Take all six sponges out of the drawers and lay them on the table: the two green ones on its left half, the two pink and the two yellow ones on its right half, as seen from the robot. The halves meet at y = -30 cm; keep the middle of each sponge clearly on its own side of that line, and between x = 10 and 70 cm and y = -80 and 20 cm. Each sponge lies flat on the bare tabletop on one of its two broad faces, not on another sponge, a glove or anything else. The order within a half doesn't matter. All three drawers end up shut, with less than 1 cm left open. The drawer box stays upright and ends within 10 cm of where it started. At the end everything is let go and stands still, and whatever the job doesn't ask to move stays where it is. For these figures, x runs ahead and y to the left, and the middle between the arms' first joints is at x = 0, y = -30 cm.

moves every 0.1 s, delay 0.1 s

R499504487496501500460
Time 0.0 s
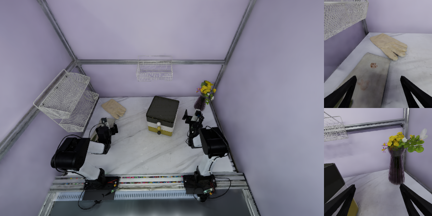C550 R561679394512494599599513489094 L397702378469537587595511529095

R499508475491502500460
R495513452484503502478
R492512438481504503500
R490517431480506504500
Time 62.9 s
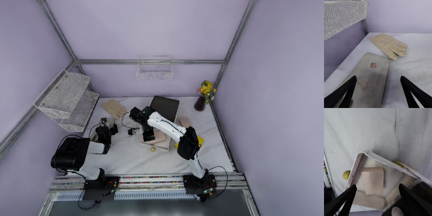C550 R480681348498599511476489597090 L397702378469537587595511529095

R506495497
R505498497
R503498498
R502498499
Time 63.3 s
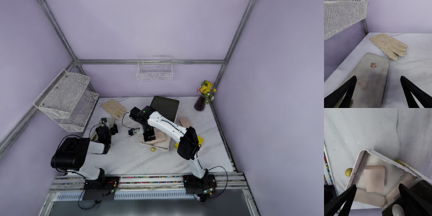C550 R481681347500600510476491597090 L397702378469537587595511529095

hold
hold
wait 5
R499508501499497501500
R499517501497494502500
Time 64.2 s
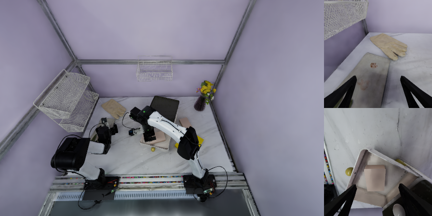C550 R481682347500600509475491596090 L397702378469537587595511529095

R503531502494491501500
R505539504492489501500
R506536506493492502500
R504530507495495502500
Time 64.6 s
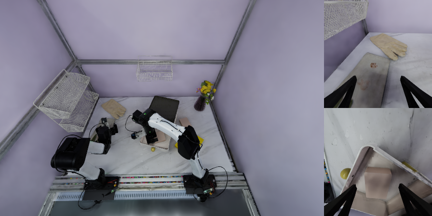C550 R485692347503600503468498595090 L397702378469537587595511529095

R502525504496498501500
R502522502496499501500
R502518500497500500500
R501513500497500500500
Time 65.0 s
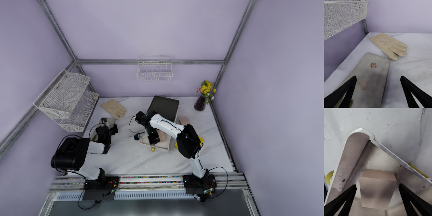C550 R487698348504600501466501594090 L397702378469537587595511529095

R498508500
R498506500
R498507500
R498507500
R499506500498500501460
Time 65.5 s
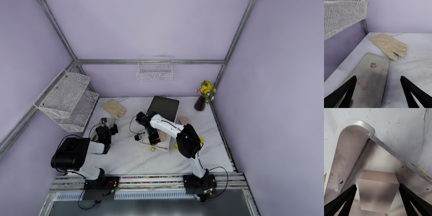C550 R487698348503600501466500594081 L397702378469537587595511529095

R500506500498501500460
R500506499498501500460
R501506499498500499460
R501505499499500499460
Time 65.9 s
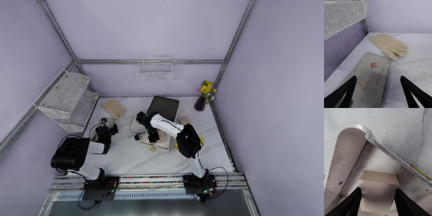C550 R486699348502600500466501594061 L397702378469537587595511529095

R501504499499500499460
R503489493498502497490
R504476487496503495490
R511456483497507495490
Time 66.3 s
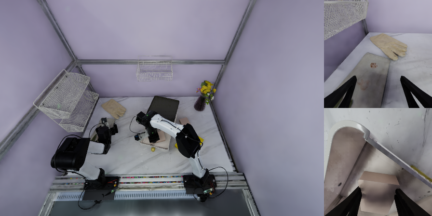C550 R487698347504600498467503594061 L397702378469537587595511529095

R517441481500511497490
R519444483502510500490
R517447488505508503490
R512458493505505504490
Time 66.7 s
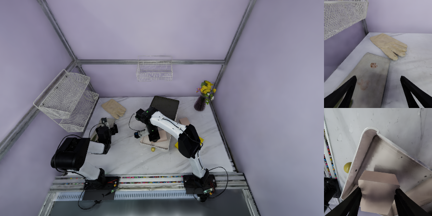C550 R490685344505600497475504597061 L397702378469537587595511529095

R507469496505503504490
R504479497503502502490
R503483497503501502490
R503483498503501502490
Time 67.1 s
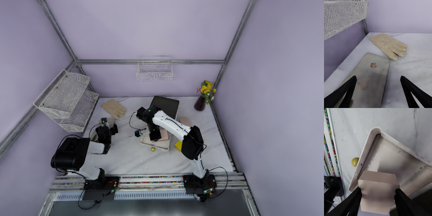C550 R491683344504600498476503597061 L397702378469537587595511529095

R502483498503501502490
R502484499503501502490
R502486499503501502490
R502492500
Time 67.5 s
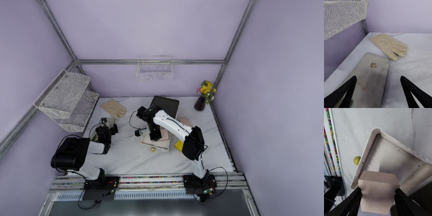C550 R491679343502600500477501597061 L397702378469537587595511529095

R501498501
R500502502
R500503502
R499504501
